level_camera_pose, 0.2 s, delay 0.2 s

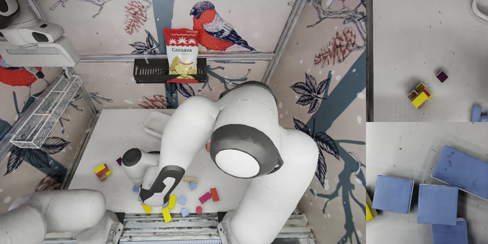R -178 784 281, -1 100 3, -24 -3 97, 29. L -414 302 456, 0 100 -3, 100 0 -1, 78. Camera 881, 0 76 65, 100 0 0
R456696320499600503476497597029 L396576364500600497600500499078

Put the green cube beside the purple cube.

R454696322500600500475500597023
